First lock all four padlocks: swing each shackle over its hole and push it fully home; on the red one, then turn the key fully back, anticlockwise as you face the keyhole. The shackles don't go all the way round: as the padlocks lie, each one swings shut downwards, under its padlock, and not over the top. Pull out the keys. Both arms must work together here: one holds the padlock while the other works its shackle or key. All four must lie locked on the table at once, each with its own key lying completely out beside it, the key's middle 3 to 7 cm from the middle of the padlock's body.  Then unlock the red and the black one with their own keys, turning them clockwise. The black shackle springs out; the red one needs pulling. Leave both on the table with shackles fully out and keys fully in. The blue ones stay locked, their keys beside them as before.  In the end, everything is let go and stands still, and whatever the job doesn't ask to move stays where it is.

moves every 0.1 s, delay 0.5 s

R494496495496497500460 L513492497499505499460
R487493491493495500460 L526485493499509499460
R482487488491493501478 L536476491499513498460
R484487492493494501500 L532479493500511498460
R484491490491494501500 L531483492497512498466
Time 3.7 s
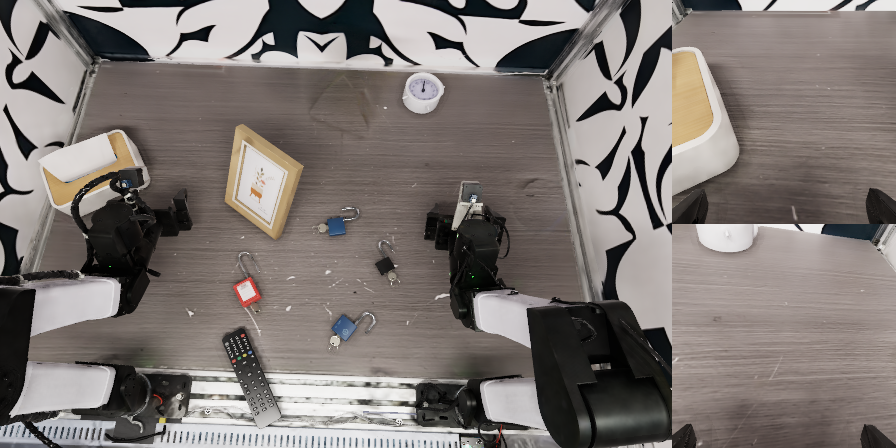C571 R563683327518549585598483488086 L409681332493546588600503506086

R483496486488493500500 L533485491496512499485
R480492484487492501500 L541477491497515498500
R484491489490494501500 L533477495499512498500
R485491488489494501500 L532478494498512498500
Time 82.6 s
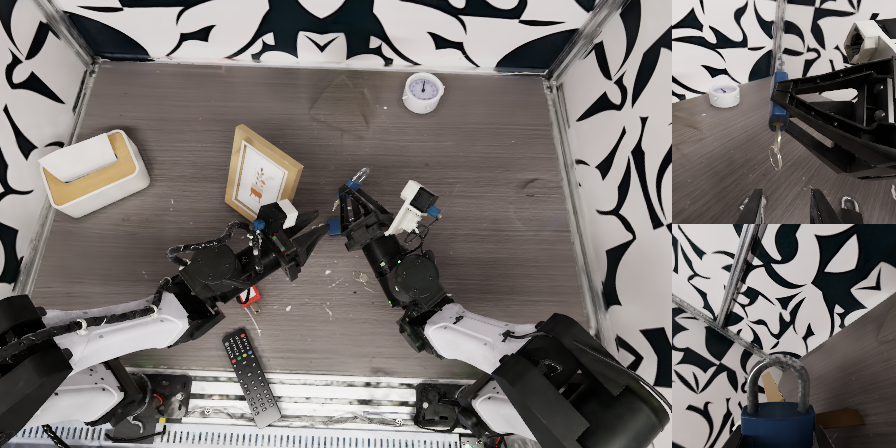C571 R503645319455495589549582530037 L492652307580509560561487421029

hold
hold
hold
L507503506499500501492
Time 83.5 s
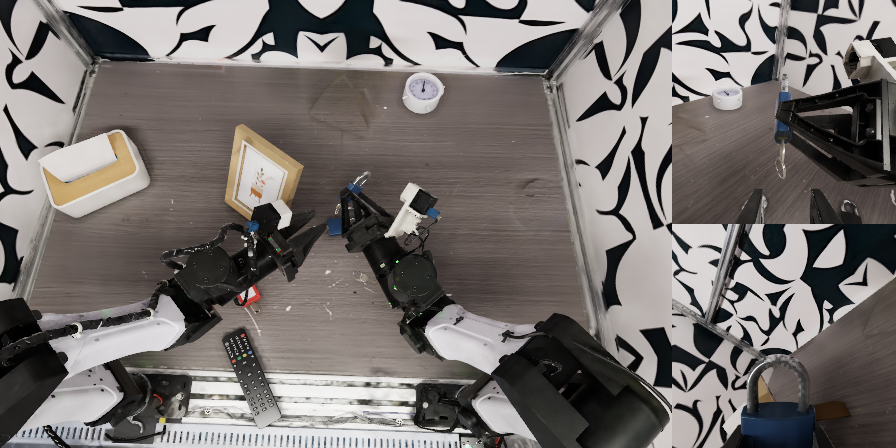C571 R504648319455499589551581527037 L491650307579507561561486422027

L512505510
L511505509
L511504509
L512505509
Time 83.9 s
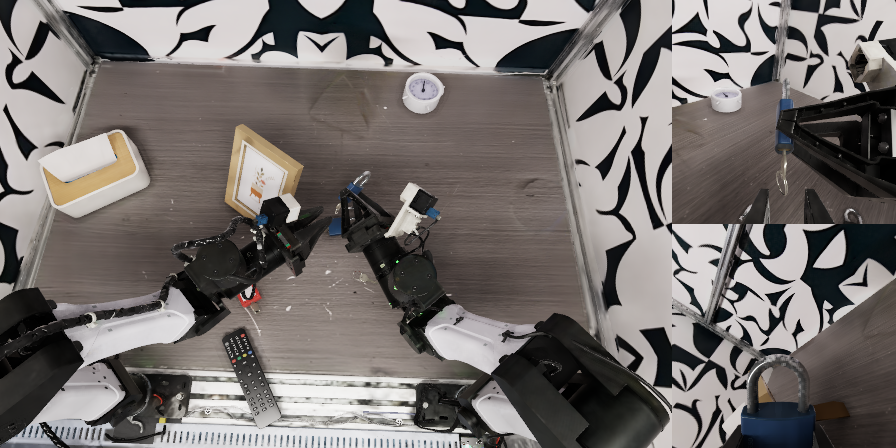C571 R504648319455498589552581527037 L495650310579507561561486422023

L512505509
L510506507
L508506505
L507506504
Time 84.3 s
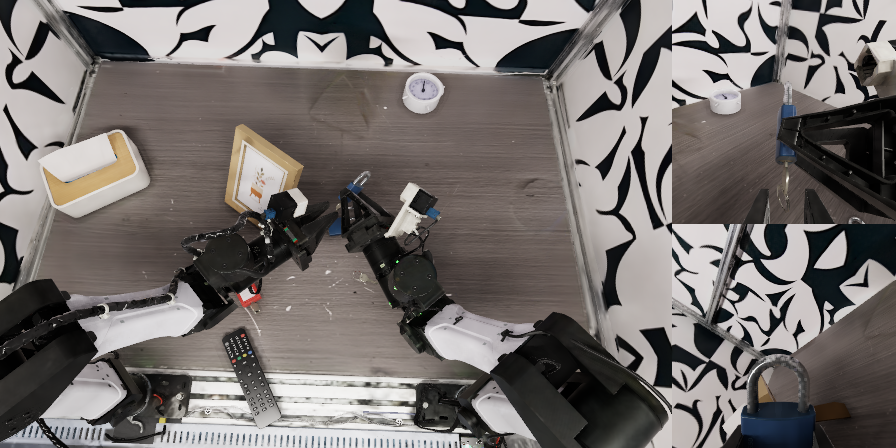C571 R504648319455498589552581527037 L497650313579506561561486422023

L506507503
L506506503
L506506503
L505506502
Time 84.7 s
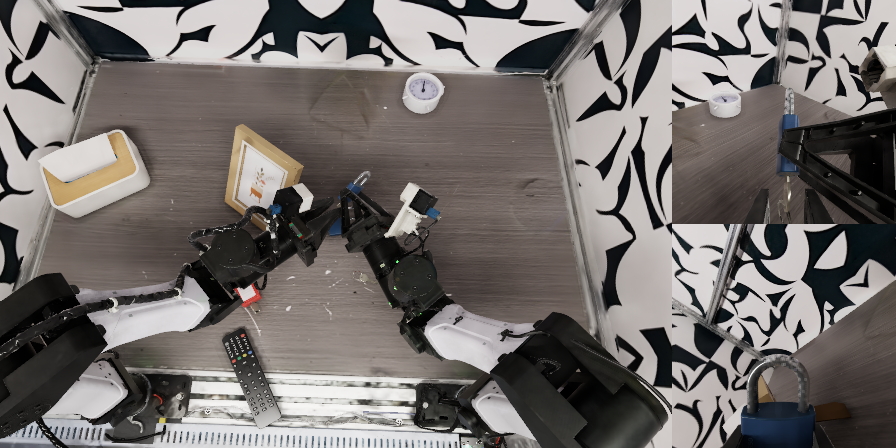C571 R503648319455498589552581527037 L498650314579506561561486422023

L503505501
L501504500
L500502500
hold
hold
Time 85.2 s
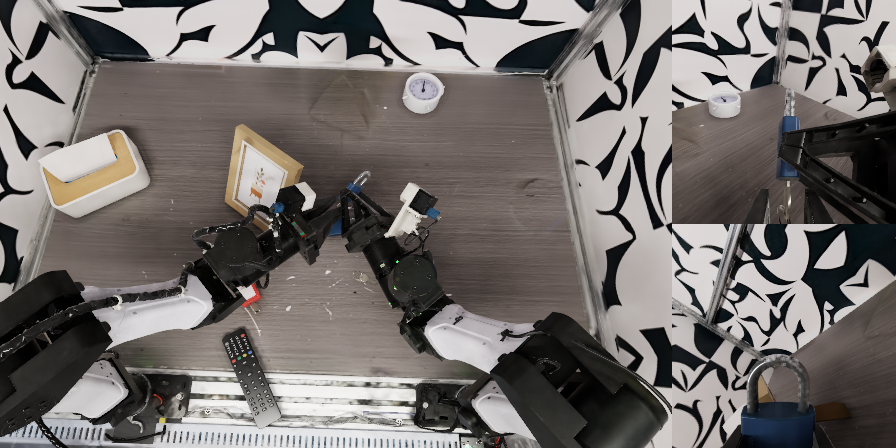C571 R503648319455498589552581527037 L500651315579506561561486422023

hold
L500499500500500500478
L500499500500500500478
L500499500500500500493
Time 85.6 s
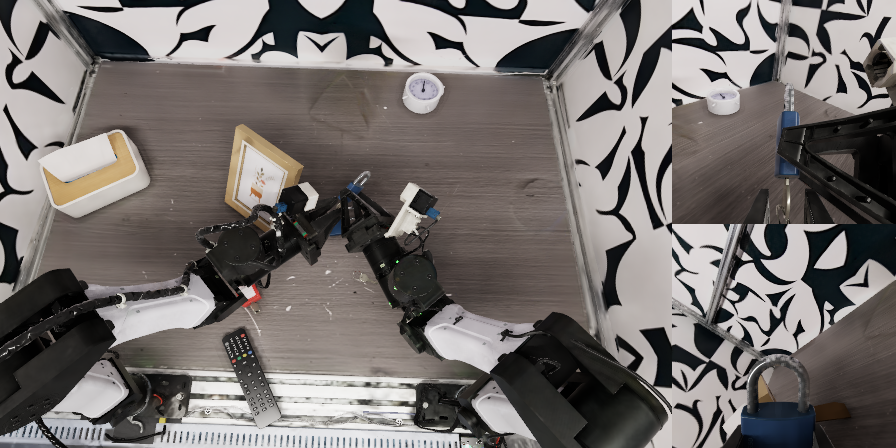C571 R503648319455498589552581527037 L500652315579508561561486422023

hold
hold
hold
L499501498
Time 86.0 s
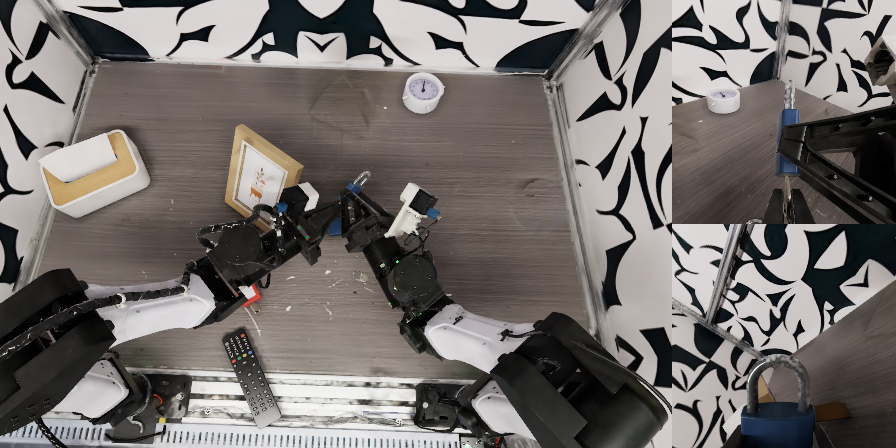C571 R504648319456498590552581527038 L500652315579508561562486423002

L497503496499499499499
L495504494499498499499
L493506491498497499499
L492508490498497499499
L490509489497497499499
R501498501 L492507491498498499499
R501497501 L492507491498498499499
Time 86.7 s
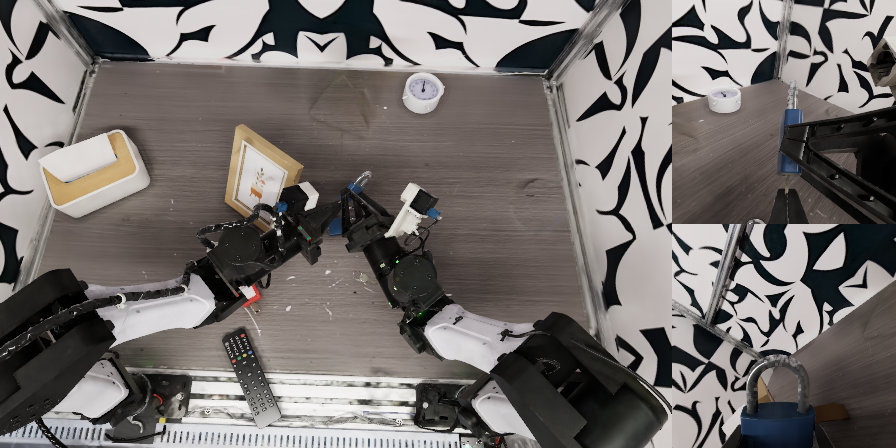C571 R504648319456498590552581527038 L500652315578508562563485424002

R501497501 L492506491498498498499
R501497501 L493505491498498499499
R502497502 L492507490497498499499
R503497502 L491508489497498499499
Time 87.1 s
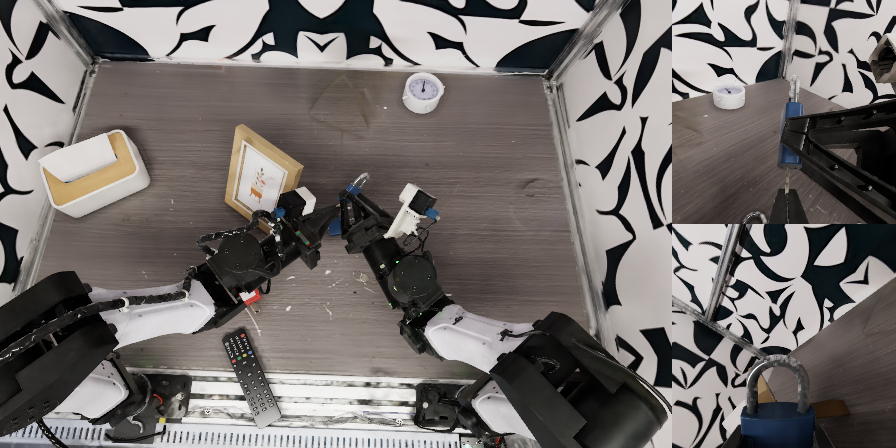C571 R503648319455499589552581527038 L498654313576509564565484426002

R503497502 L492508490497499499499
R505497503 L493508491
R506496504501503501490 L494507492
R505496504501503501490 L495507492
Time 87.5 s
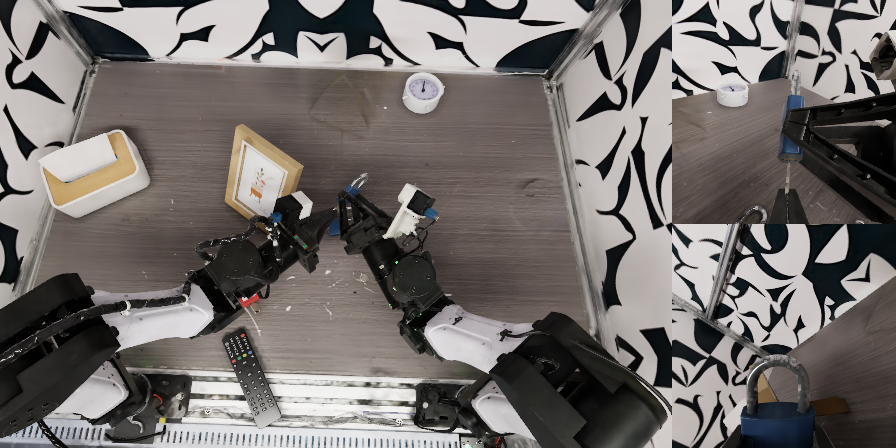C571 R503648319453499589552581528038 L497654313575508566566483427002

R505497503501503501490 L495507492
R505497503 L495507492
R505497503501503501490 L495506493
R506497504501504501490 L497506495
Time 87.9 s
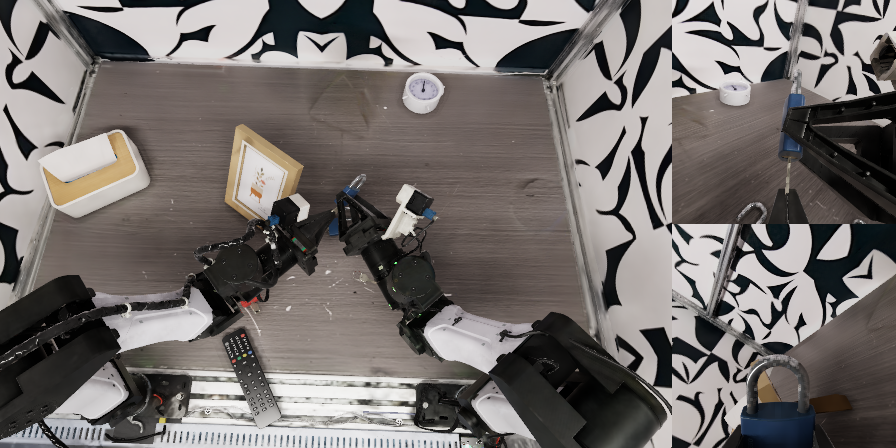C571 R502649318452499588551581528038 L497655312574508567567482428002

R508497505501504501490 L499505496
R508497505501505501490 L500505497
R508497505501505501490 L500505497
R508497505501504501490 L500504498
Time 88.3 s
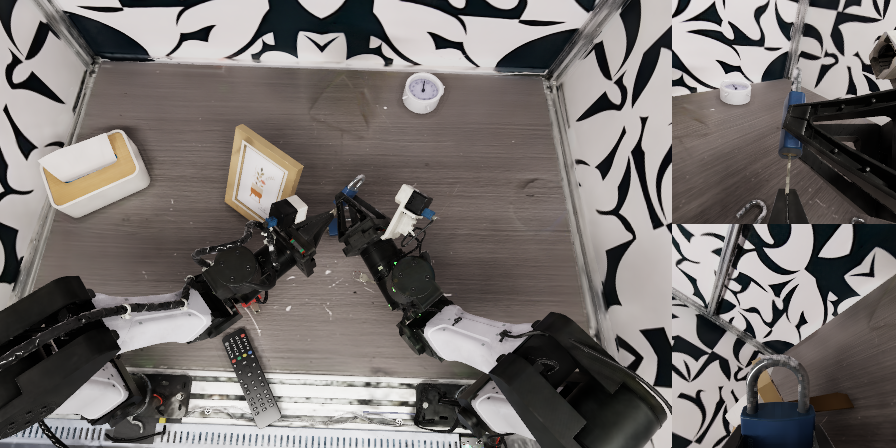C571 R501649318451499587551581529038 L496655311574507567567481428002

R508497505501504501490 L500504498
R507497504501504501490 L500504498
R507497504500504501490 L500503498
R506498504500503501490 L500503499
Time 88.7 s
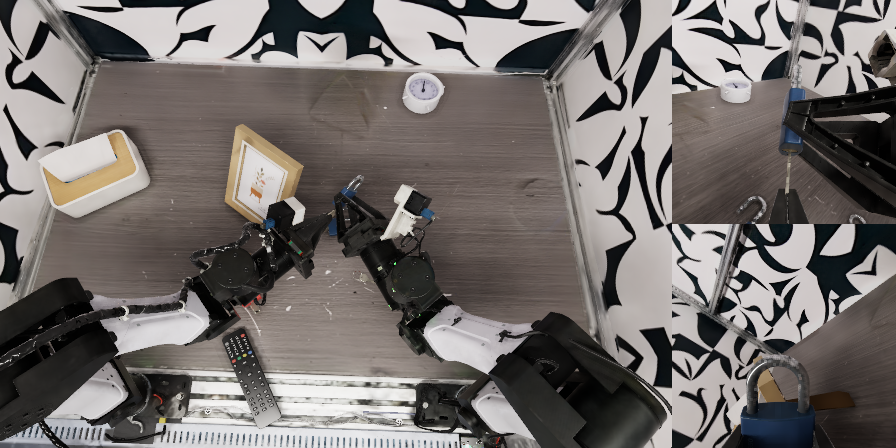C571 R501649318451499587551581529038 L495655310574508567567480429002

R484502491499492499490 L502491504
R473503486499486498490 L503486506503499497499
R474504487499486498490 L502486506503499497499
R480504490499488498490 L502487506503499497499
R484504493499490498490 L501490505503499498499
R488504494499492498490 L500495503
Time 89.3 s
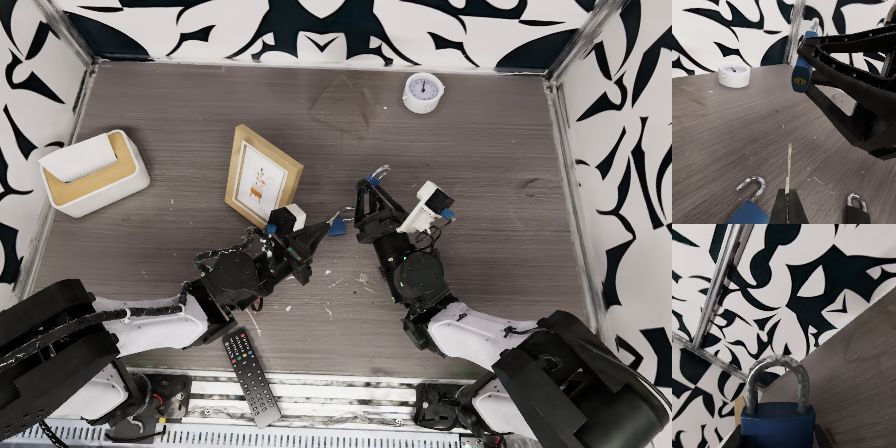C571 R511647323467497594554581522038 L495660308574513566567480428002

R491504496498494498490 L499497502
R495504497498497499490 L499497502
R498502499 L499498502
hold
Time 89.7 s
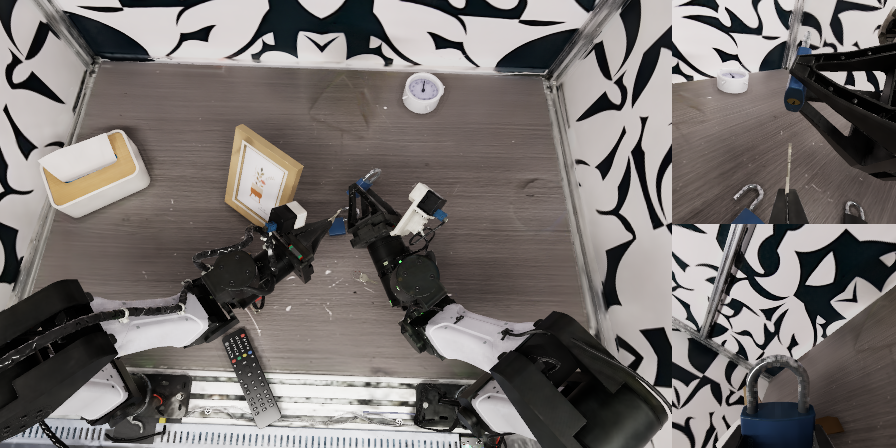C571 R506647321461496592552581526038 L496657309575511566566480428002

hold
R502498501
R502498501
L500502501
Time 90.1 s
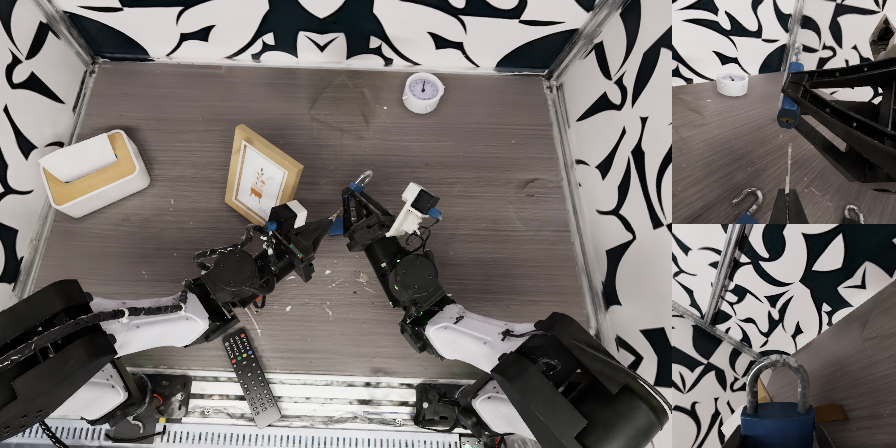C571 R504648319456499590552581527038 L496657309575510566566480428002

L500502500
L500502500
L500503500
L497508493499500502499
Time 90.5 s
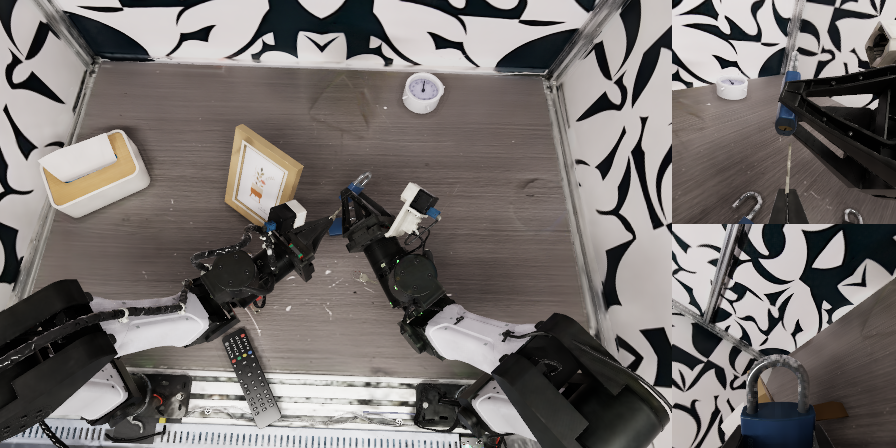C571 R504648319455499590552581527038 L496656309575509566566480428002

L495513486499501503499
R502501498499500499490 L497517478500502507499
R503502496497500499490 L501519472500503511499
R508505491491500497490 L509515467502504514499
R511510486485500496490 L512513466502504517499
R516518480479501493490 L512517466503504520499
R518530477473501491490 L511521468503504523499
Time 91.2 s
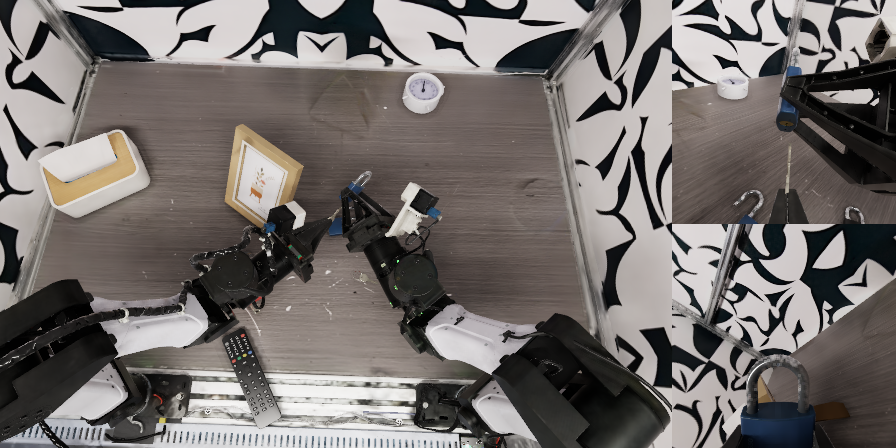C571 R504648319455499590552581527038 L494658308574510566567482428002

R518541475468501488490 L511523470504504524499
R518546474466502486490 L512520471505505524499
R518545473465503486490 L512518471506505524499
R520543471466503486490 L511518471506505524499
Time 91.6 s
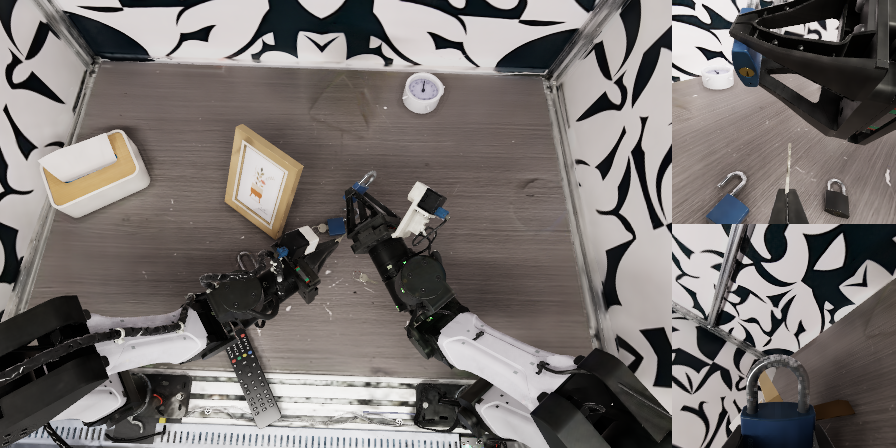C571 R507642316456502590550584523038 L500659297577516561563492423002

R523542470466505485490 L510518470507505524499
R524540469467505485490 L509518470508506524499
R524538468468506485490 L509519471510506525499
R526536467469507485490 L509520471510506525499
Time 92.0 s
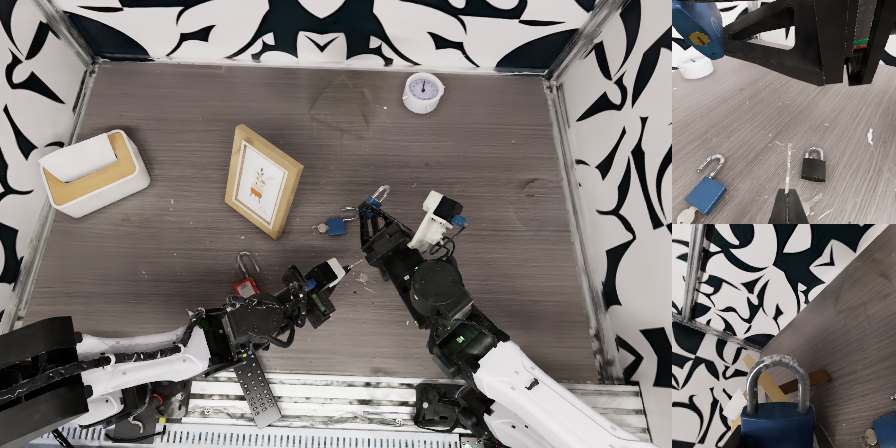C571 R512645308458529586554584499038 L506664286577530556556512418002

R527534466470508485490 L509523471511506526499
R529531466471508484490 L507527471512506527499
R530530466472509483490 L504531474512506526499
R530530465472509482490 L502532477511505524499
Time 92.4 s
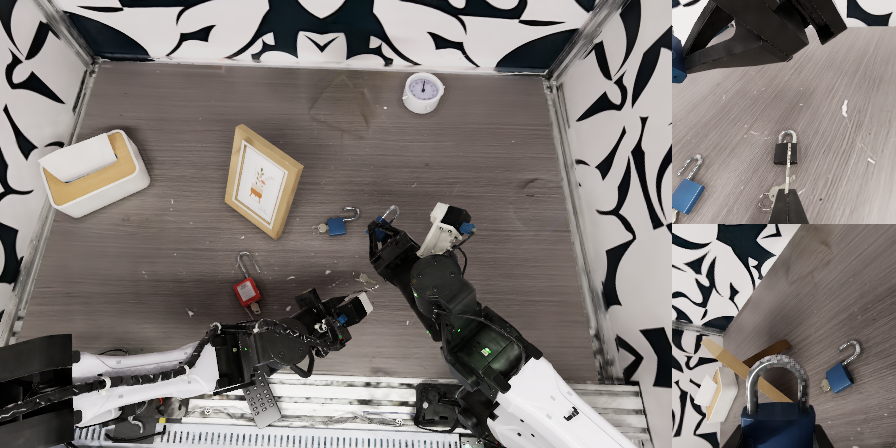C571 R516650301463551578560577477037 L511666277576537553546527415002

R531530464472510481490 L499536484509503520499
R532529464473510480490 L497538489507502516499
R534527464474510479490 L494539495505500512499
R535525463475510479490 L494537498503499507499
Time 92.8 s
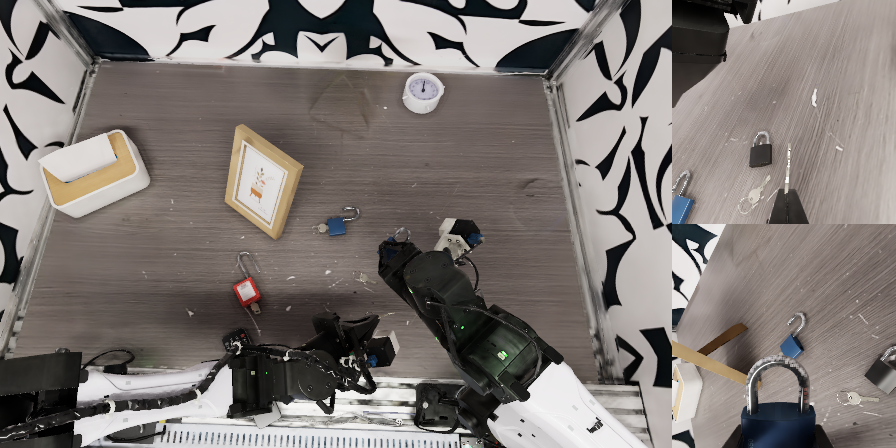C571 R522653293473571565564564457037 L517668267574544551532544416002

R536523464476510478490 L496529498502499503499
R534521465478509478490 L495523497
R531518470481508480490 L493518497
R529515473484506481490 L493514497
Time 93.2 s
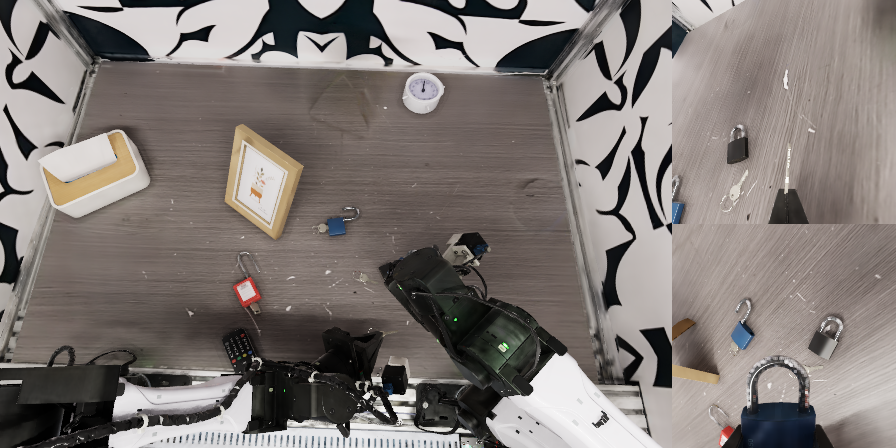C571 R526658285485586548566545439037 L518678263569551552520555419002

R528513476486505482490 L492514497500499503499
R526512477487504483490 L491515497500499504499
R526511479488504483490 L490516497500499504499
R525510480489504484490 L490517497500499504499
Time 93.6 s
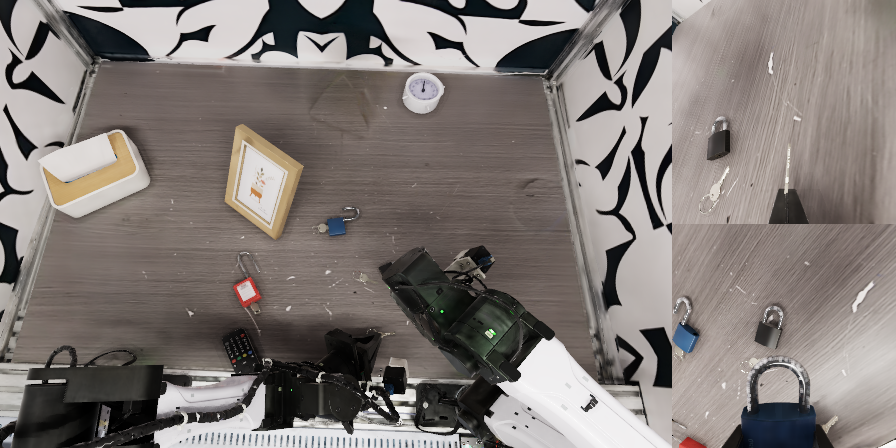C571 R531661277499595532565525428037 L519683263568551552520556420002

R524508481490503484490 L490517497500499505499
R522507484491502486490 L490519497500499505499
R520506486492501487490 L490520497500499505499
R520506488493501488490 L490519497500499505499
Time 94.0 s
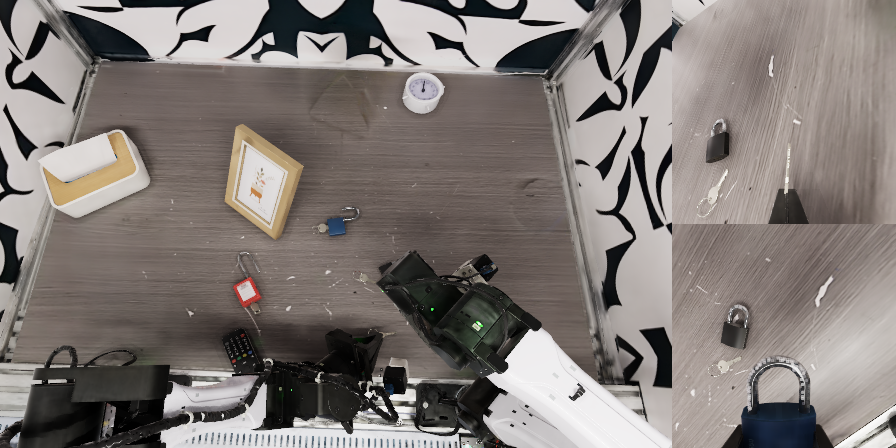C571 R534663273507597524563514424037 L519684263569550552521556420002

R519506488493501488490 L490516497500499504499
R519506488493501488490 L490514497500499504499
R519506488494501488490 L490513497500499504499
R517505489494500490490 L489514497500499505499
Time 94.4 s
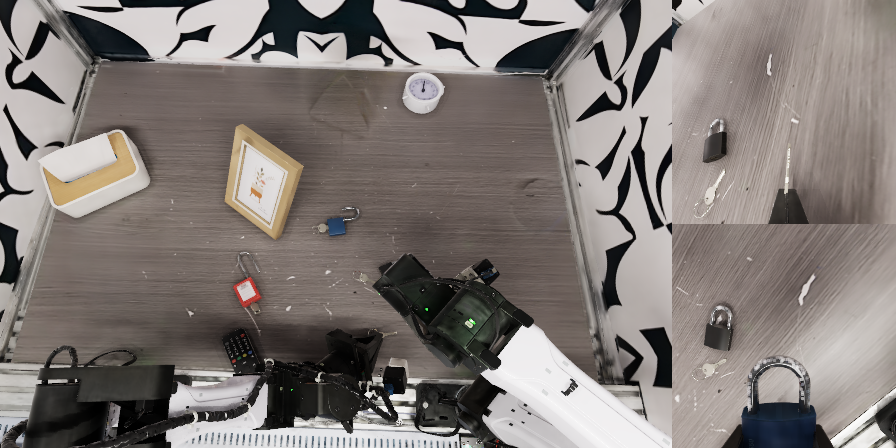C571 R535664272509597522562511423037 L519685263569550552520556420002

R514503491496500492490 L489515497500499505499
R511502493496500494490 L491513497500499504499
R508502495497500496490 L493509498500499503499
R504502497 L496504499
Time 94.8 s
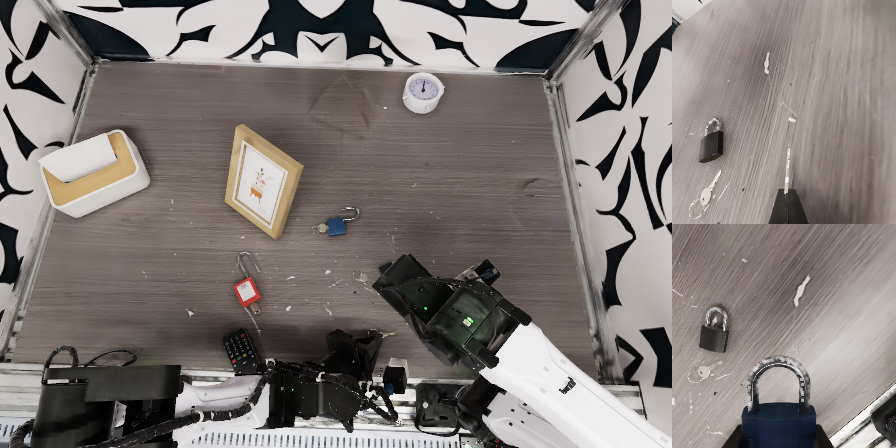C571 R536664271513597520562508422037 L520685263569550552521556420002

R502501498
hold
hold
hold
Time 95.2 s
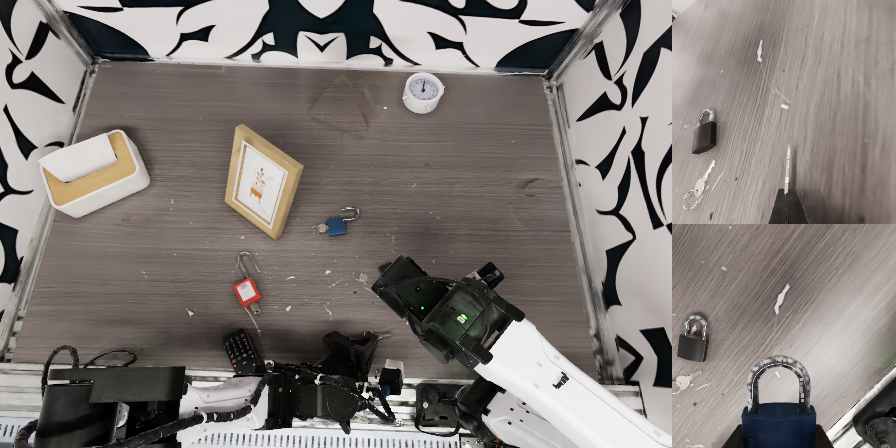C571 R539665269519597516562501422037 L517689262567552553519557420002

L499501500500500500514
L500501500500500501513
L500500500500500500510
hold
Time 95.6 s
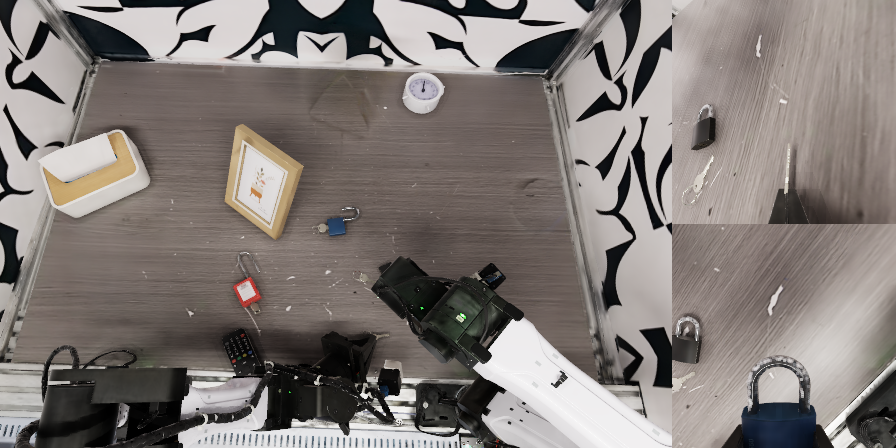C571 R539665269519597516562500422037 L517689263567552553519557420002

hold
hold
L502495497500500500515
L502491494500500500515
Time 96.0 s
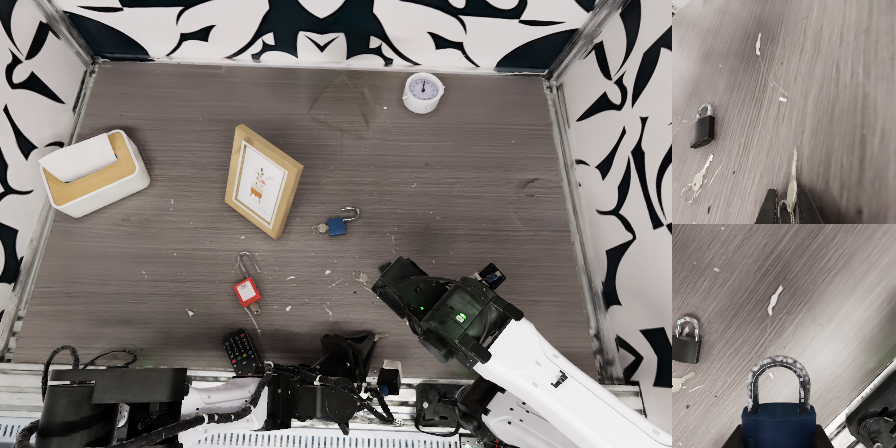C571 R539665269519597516562500422037 L516689263567552553519557420013

L503483493500500500508
L504477491
L500465497498500499500
L496455504498498497500
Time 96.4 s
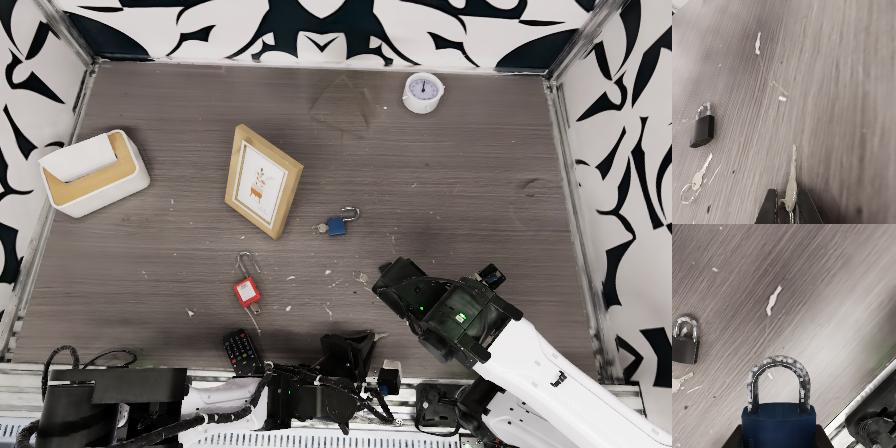C571 R540665269519597515562500422037 L516689262566552553519557420020

L487454513496496495500
L479458520494495495500
L476469522493495497500
L469479523492495498500
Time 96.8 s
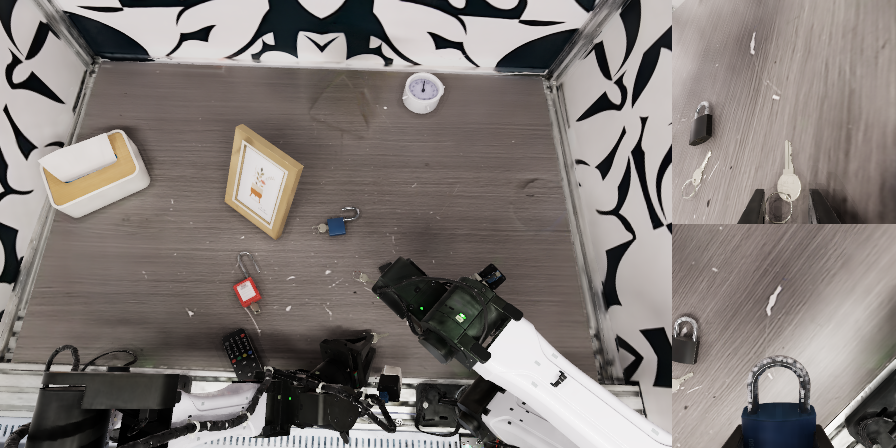C571 R540665269519597515562500422037 L516687260565554553517558420027

L467485521491496499500
L464486522490496498500
L475488516491497498500
L476487514491497497500
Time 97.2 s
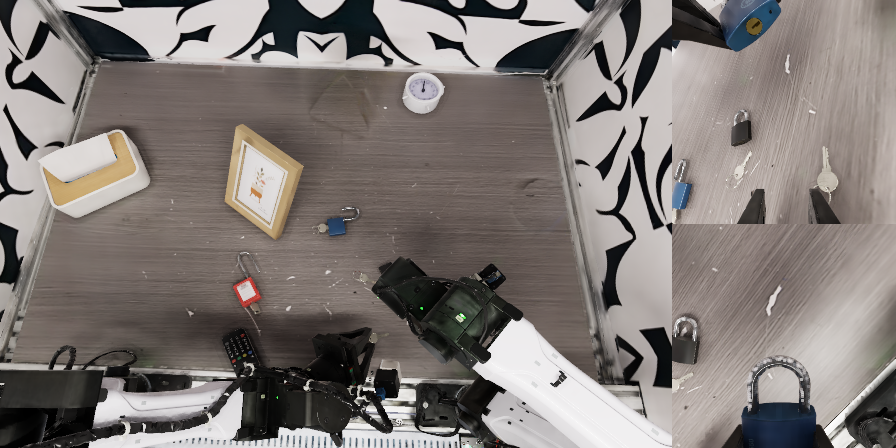C571 R540665269519597515562500422037 L511671266566552555526553419027

L474488515491496497500
L468485519490494496500
L474486516492495496500
R493510500500497500490 L475487514492495496500
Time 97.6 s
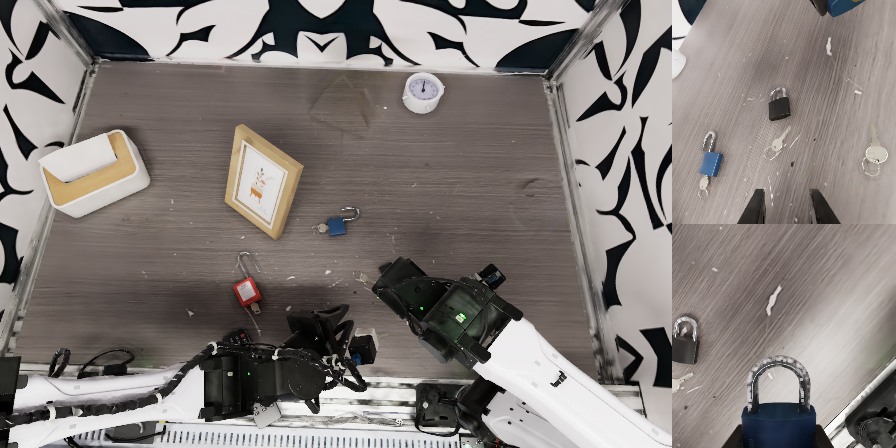C571 R540665269519597516562500422037 L501666274563554556533546418027

R486519500500494500490 L472489514492495496500
R481527501500492500490 L467486518491493496500
R483521503501494500490 L474487515493495496500
R482520504501495501490 L476487513493495495500
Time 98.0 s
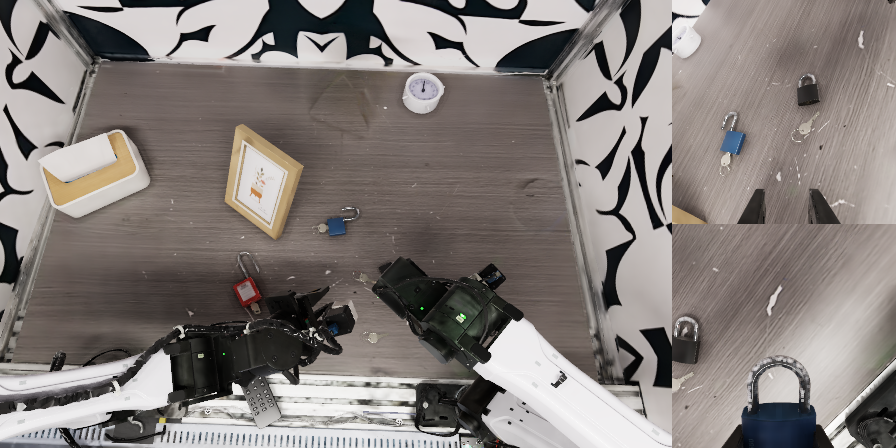C571 R539665269519597516562500422037 L493661281560555558542539418027

R482521504502495502490 L475485515492494495500
R481525503501494501490 L471479519492491493500
R486520503501496501490 L478478515494493493500
R487517504501497501490 L481475515495494492500
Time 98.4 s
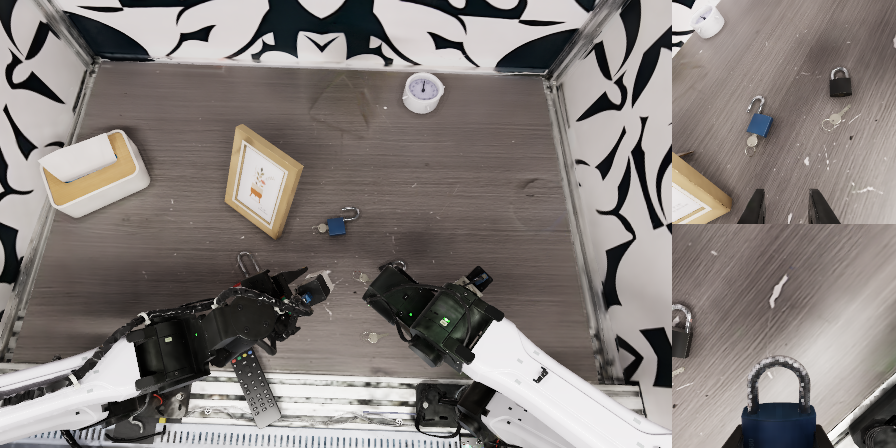C571 R536672268519597516567499426037 L484657287557557560551533421027

R489517504 L478475517495493491500
R491521502 L473472521495490490500
R493517502 L480474516496493491500
R494514502 L481473515497493491500
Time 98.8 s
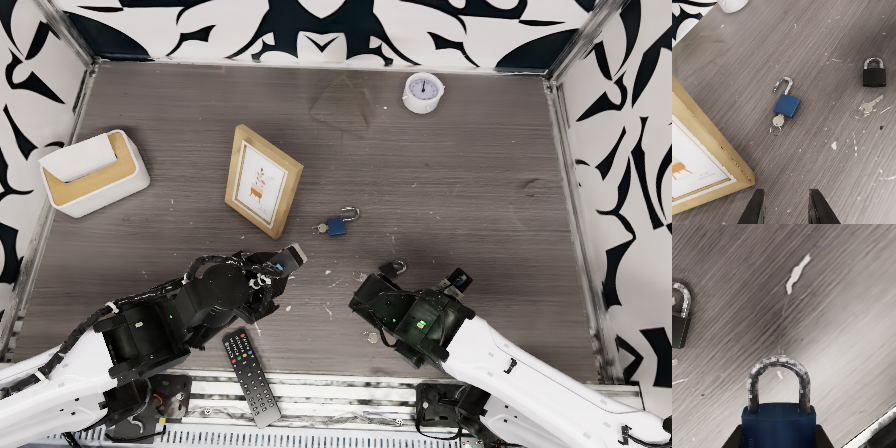C571 R532678268518597517571499430037 L475655293551560562560527425027

R494513502 L479474516496493490500
R496515501 L472471521496490489500
R497513501 L480473516498493491500
R497510501 L482472514499494490500
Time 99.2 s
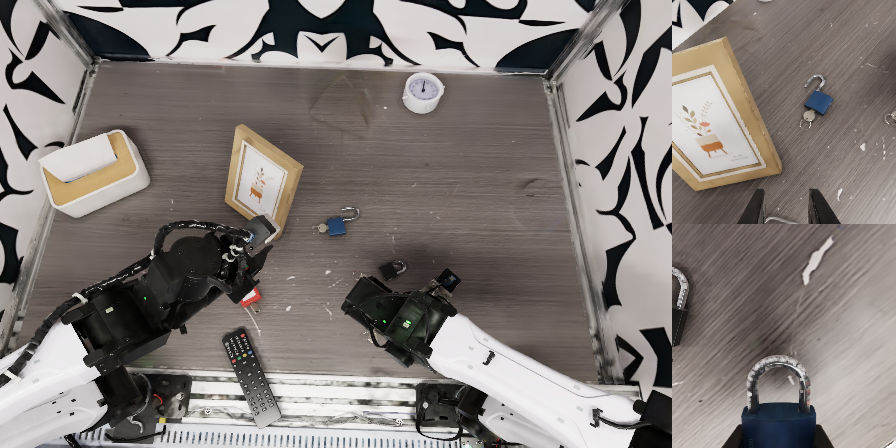C571 R531684269518597517572499431037 L466651300546560565571520432027

R497509501 L480473515498493490500
R498510500 L473470521498490489500
R499509500 L480472517500493490500
R499508500 L482474516499494490500
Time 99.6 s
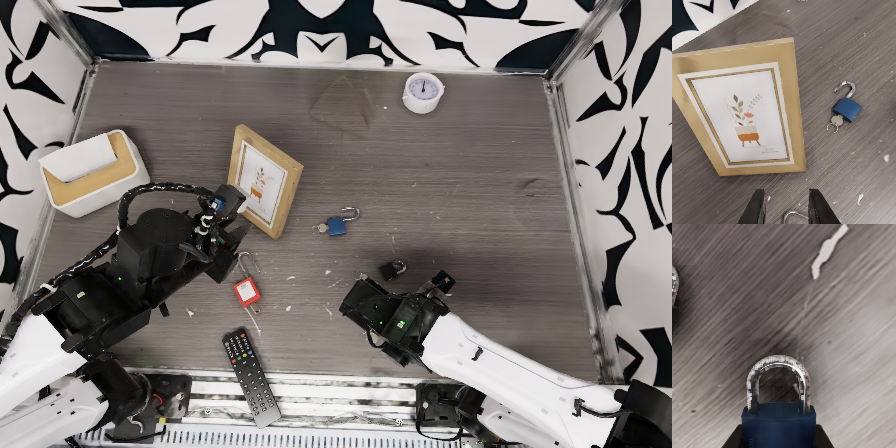C571 R530688269517597518573500431037 L457646308541561568580511442027

R498507500 L480477517498494491500
R499508500 L476474521499492490500
R499507500 L481476517500494491500
R500505499 L486478513500497492500
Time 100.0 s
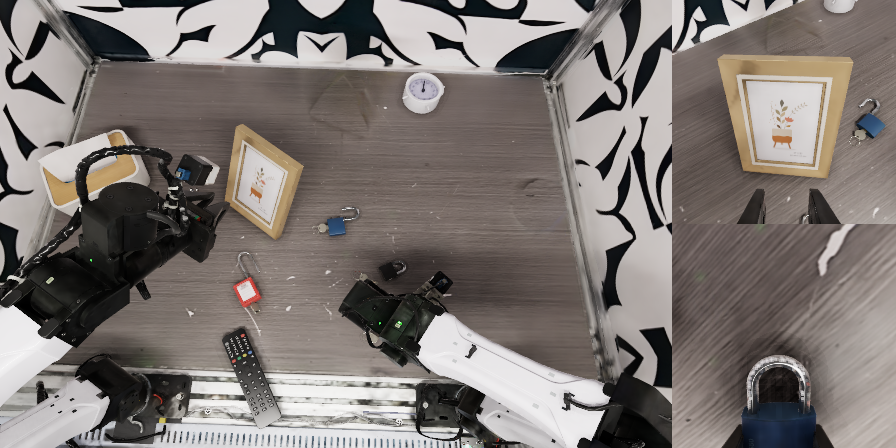C571 R530690269517597518573501431037 L449640314536559572588505452027

R500503499 L489480512500498492500
R500503499 L489480512501498493500
R500503499 L491481510502499493500
R500503499 L493482508502500494500
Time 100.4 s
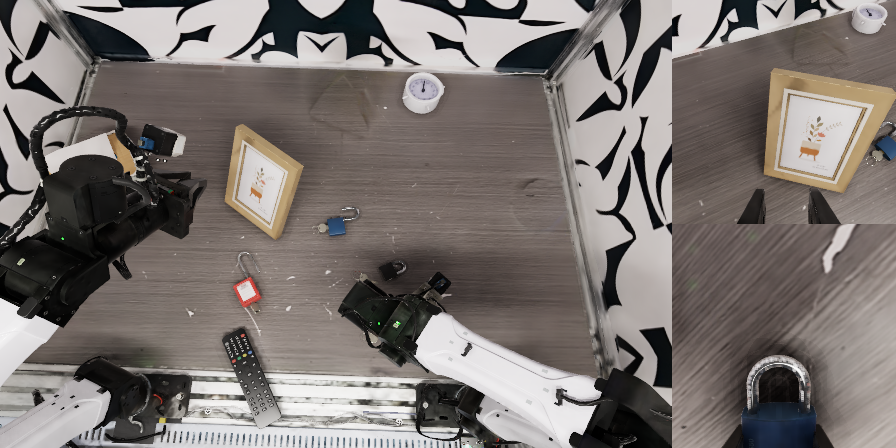C571 R529691270516597519573501431037 L440636321532559574593497463027

R501502499 L495482507502500495500
L496482507502500495500
L497483506502501495500
L496484506502500496500
